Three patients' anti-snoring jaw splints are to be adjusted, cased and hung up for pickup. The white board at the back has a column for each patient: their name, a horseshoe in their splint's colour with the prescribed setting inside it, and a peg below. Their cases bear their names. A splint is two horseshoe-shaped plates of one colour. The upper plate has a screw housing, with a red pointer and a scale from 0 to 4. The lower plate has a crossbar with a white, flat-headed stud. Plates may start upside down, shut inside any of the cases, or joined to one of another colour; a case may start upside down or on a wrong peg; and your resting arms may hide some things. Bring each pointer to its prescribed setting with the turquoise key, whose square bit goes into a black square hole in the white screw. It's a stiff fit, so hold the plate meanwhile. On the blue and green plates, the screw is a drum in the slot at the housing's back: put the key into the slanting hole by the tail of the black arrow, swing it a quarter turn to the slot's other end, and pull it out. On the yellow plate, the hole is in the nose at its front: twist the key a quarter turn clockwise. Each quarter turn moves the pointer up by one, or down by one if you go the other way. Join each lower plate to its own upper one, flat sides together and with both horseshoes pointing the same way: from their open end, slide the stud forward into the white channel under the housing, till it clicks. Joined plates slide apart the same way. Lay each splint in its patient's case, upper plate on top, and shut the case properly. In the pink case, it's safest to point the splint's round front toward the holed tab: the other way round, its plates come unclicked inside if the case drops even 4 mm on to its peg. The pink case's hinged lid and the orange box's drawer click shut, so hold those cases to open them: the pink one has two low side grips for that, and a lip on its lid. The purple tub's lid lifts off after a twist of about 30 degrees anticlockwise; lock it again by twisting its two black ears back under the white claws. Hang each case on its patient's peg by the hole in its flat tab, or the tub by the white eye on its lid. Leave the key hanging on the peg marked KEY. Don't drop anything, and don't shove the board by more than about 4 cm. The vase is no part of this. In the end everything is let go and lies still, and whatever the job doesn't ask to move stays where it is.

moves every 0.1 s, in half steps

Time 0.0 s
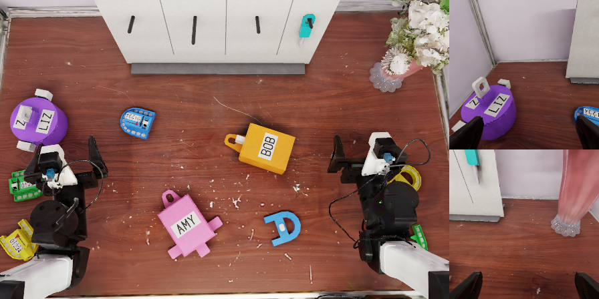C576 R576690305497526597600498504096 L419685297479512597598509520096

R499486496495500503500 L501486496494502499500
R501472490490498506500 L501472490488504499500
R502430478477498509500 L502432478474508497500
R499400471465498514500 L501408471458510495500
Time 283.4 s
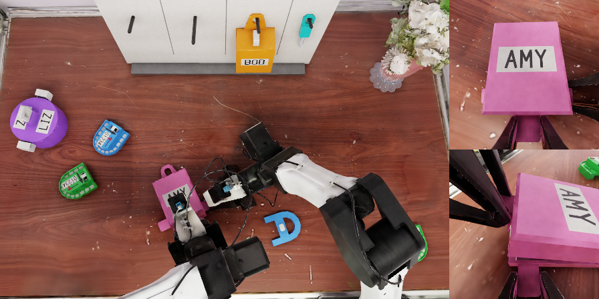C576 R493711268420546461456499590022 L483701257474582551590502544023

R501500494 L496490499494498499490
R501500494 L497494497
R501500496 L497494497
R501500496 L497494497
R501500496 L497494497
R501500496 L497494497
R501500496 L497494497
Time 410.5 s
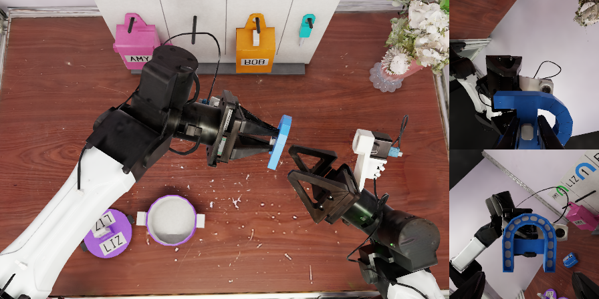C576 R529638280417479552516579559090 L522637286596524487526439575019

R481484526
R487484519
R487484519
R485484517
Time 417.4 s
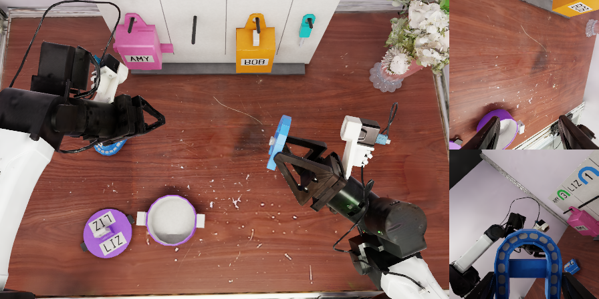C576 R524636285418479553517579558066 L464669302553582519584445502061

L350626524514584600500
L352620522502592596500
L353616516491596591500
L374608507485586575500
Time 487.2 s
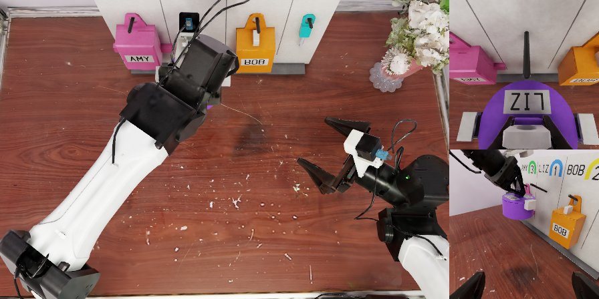C576 R544663295418511556556500583090 L486661328498572569600502501028

L496492493509496496490
L498480493512496495490
L498478493512496495490
L498476493512496495490
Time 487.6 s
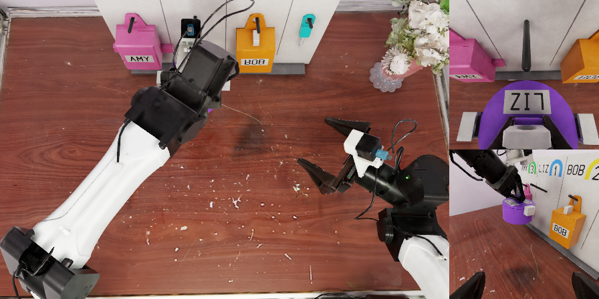C576 R544663295418511556556500583090 L486665328497573569600503501028

L498470493512496495490
L496468493512496495490
L496464491512496495490
L496464491511496497490
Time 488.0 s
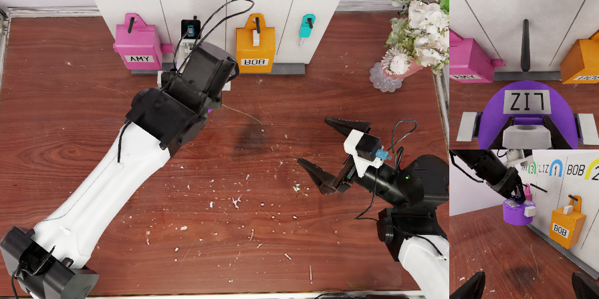C576 R544663295418511556556500583090 L486665328498572569600502501028

L494464490509496496490
L494464490509496496490
L496468491509496496490
L499480496507496498490
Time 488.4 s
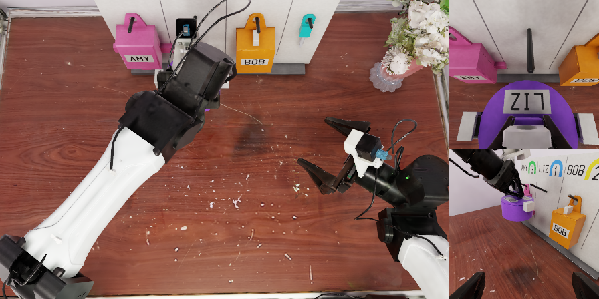C576 R544663295418511556556500583090 L486660327498569572600500503028

L502494499
L502508500
L500512502
L500512502
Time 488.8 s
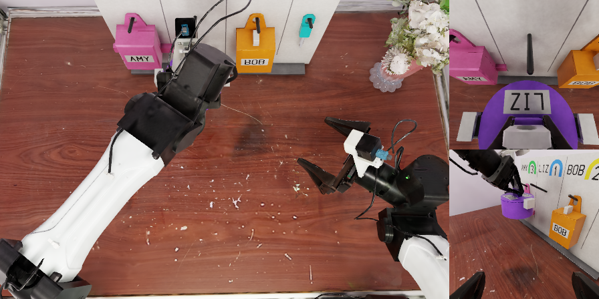C576 R544663295418511556556500583090 L486659326498568573600500504028

L500512502
L500510502
L500510502
L500510502
L500510502
L500510502
L500510502
L500508502
L502508500
L502508500
L502504500
hold
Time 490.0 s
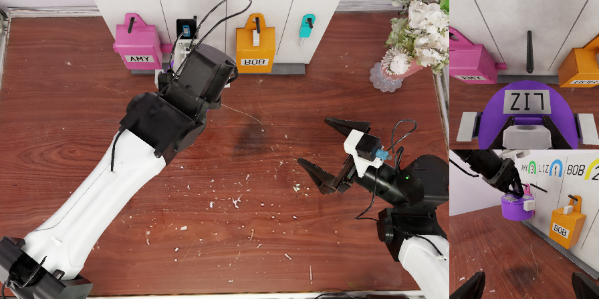C576 R544663295418511556556500583090 L486661327497569572600500504028

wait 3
L501492504
L502488509
L503476519
L504462526
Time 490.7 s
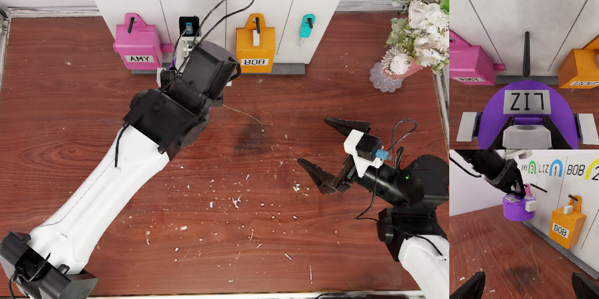C576 R544663295418511556556500583090 L487660328497569572600500504028

L504466524
L497478518
L493494513
L493500511
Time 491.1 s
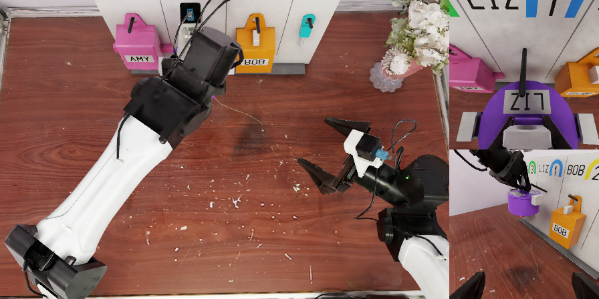C576 R544663295418511556556500583090 L488657332497568573600500505028

L496500509
L498496510
L499492506
L501488504
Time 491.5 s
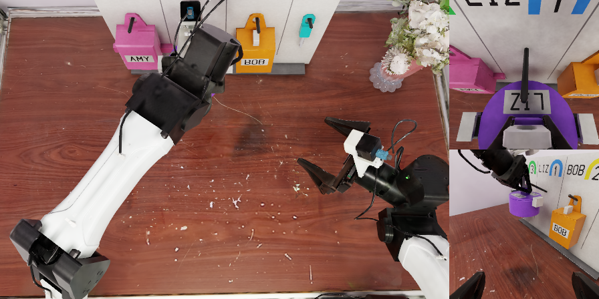C576 R544663295418511556556500583090 L487659333496569572600501505028

L501488502
L501488502
L501490502
L500490500
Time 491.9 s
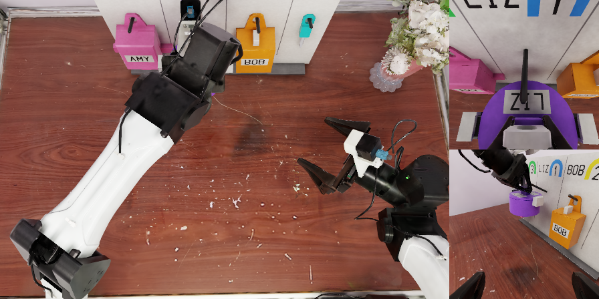C576 R544663295418511556556500583090 L487658333497569572600501504028

L500492500
L500494500
L500494500
L500494500
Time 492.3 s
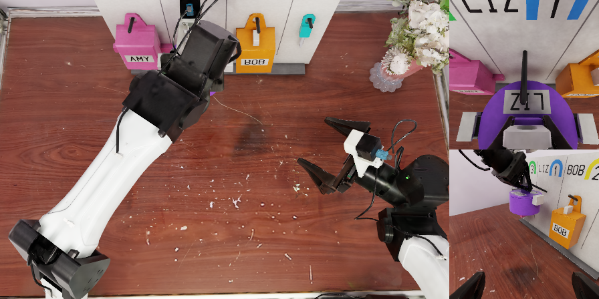C576 R544663295418511556556500583090 L487657333498569572600500503028

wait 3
L500504502
L499504504
L498506508
L497510512
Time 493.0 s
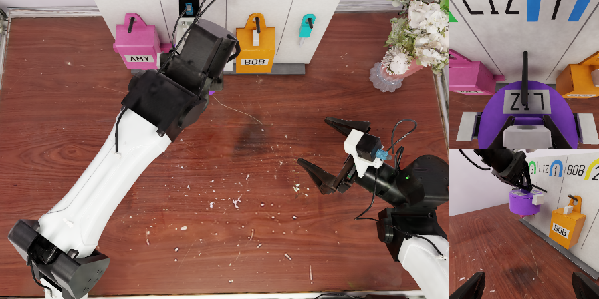C576 R544663295418511556556500583090 L487657334498569572600500503028

L498512516
L499510518
L502504515
L504500516
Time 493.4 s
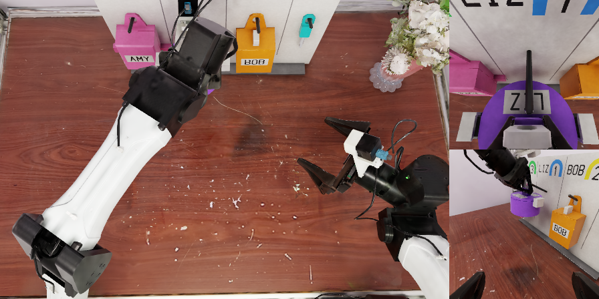C576 R544663295418511556556500583090 L486660335497570571600501503028

L506498518505502497490
L507498520505502497490
L504502524
L506502524
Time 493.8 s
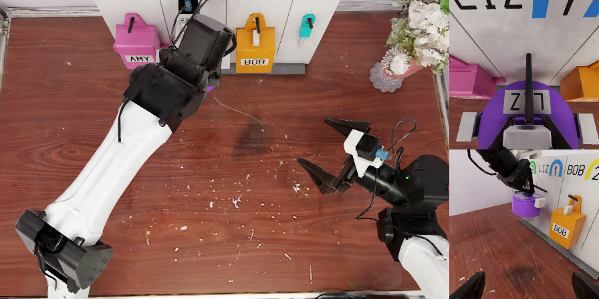C576 R544663295418511556556500583090 L486661337497570571600501503028

L506502524
L508498518
L506496518
L505498520
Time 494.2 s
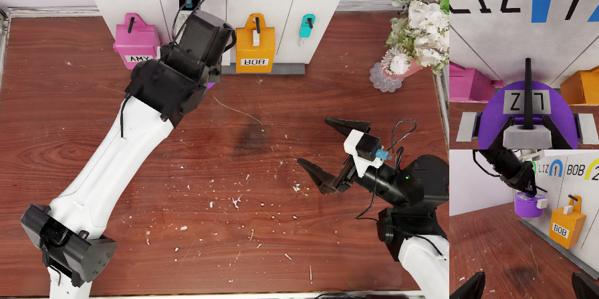C576 R544663295418511556556500583090 L486662339497570571600501503028

L506496518
L503500513
L504502509
L504500507
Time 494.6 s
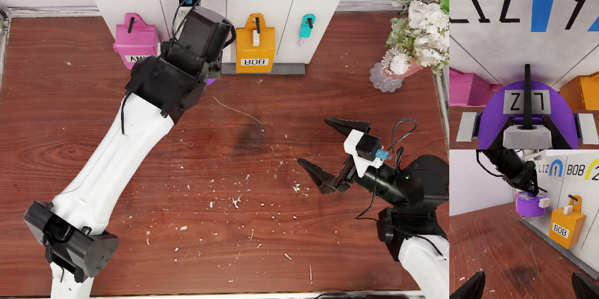C576 R544663295418511556556500583090 L486662341498569572600500503028

L505500505
L503500503
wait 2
L501502502
L501504502
L501506502
L501510502
L501512502
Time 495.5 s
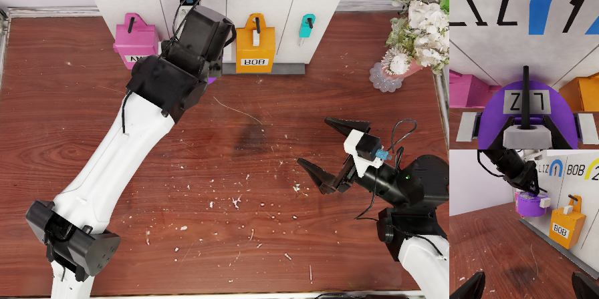C576 R544663295418511556556500583090 L486662342498569572600500503028

L500514502
L500512500
L500506500
hold
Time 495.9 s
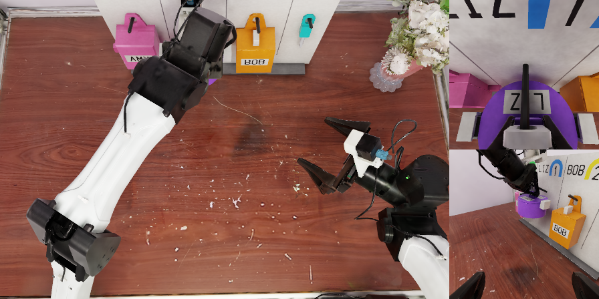C576 R544663295418511556556500583090 L487663342498569572600500503028

hold
hold
hold
L499496498
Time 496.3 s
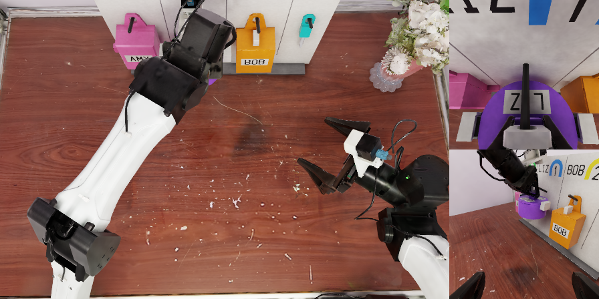C576 R544663295418511556556500583090 L486664343498569572600500503028

L500494498
L499494496
L500492494
L500494494
L499494496
L499496498
L498498501
L499502506
L498502508
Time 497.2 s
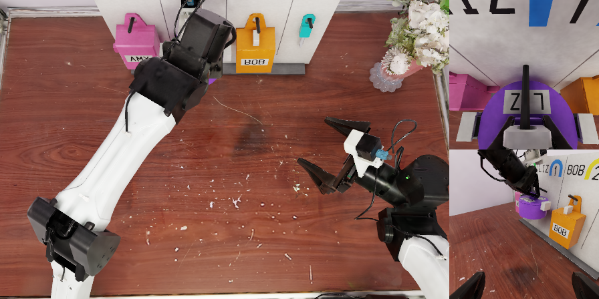C576 R544663295418511556556500583090 L486664343498569572600500503028

L499504510
L499502510
L499504510
L498504510
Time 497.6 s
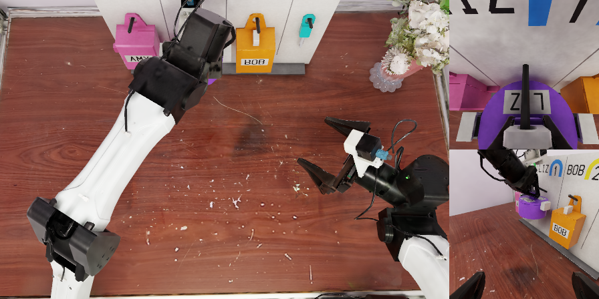C576 R544663295418511556556500583090 L486664343498569572600500502028

L499504510
L499504510
L499504510
L499504510
L500506508
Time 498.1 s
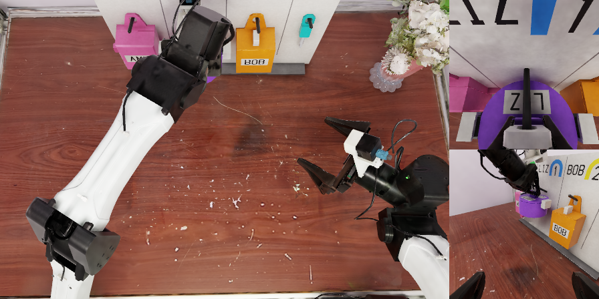C576 R544663295418511556556500583090 L486663344499568573600499502028

L500512506
L501514502
L502510500
hold
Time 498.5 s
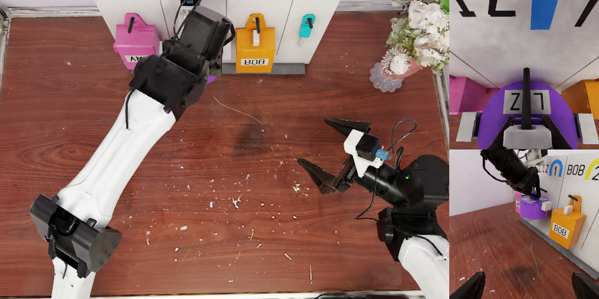C576 R544663295418511556556500583090 L486665344498569572600500503028

hold
hold
L500498500500500498528
L500498500500500500528
L500498500500500500524
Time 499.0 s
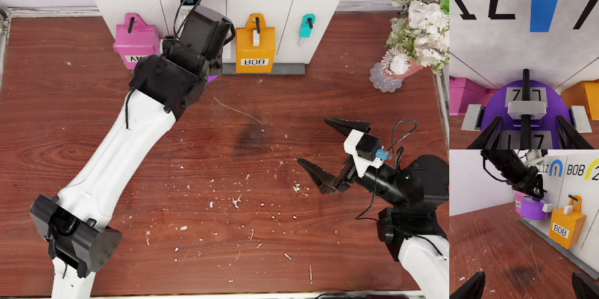C576 R544663295418511556556500583090 L486664344498569573600499503055

hold
L499504498
L499504496
L499504496
L499504498
L499504496
L500502494
L499488479
L501472465
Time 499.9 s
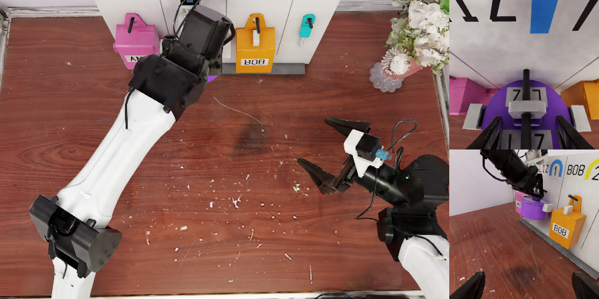C576 R544663295418511556556500583090 L486664344498569573600500503055

L498454444
L494434426
L485432412502498499535
L476442407505498497535
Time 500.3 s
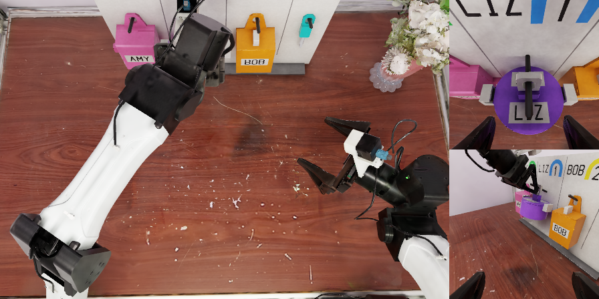C576 R544663295418511556556500583090 L486659336499570572600500501071

L472464425502496499518
L471476443504496499500
L478484457507496498500
L480494456
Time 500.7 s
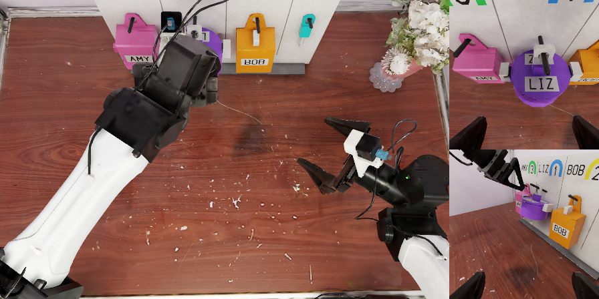C576 R544663295418511556556500583090 L480655325498571571600501502090

L485488461505496497500
L489478470507498496500
L492478475507498496500
L491484477507498498500
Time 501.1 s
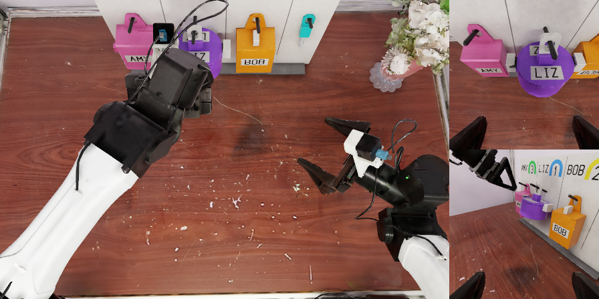C576 R544663295418511556556500583090 L478655320498571571600500502090

L491486477507498498500
L493490478506498500500
L491488477506498500500
L494486482507498498500
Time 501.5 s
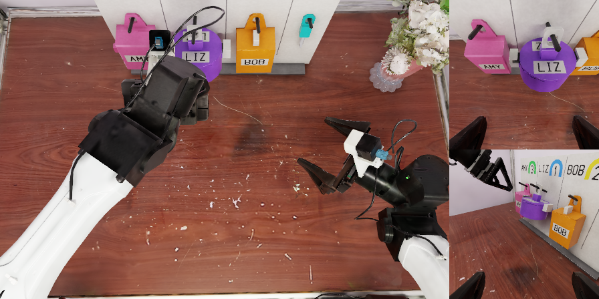C576 R544663295418511556556500583090 L477655317498571571600501502090

L495486486505496497500
L498486491505496497500
L500488494
L500488494
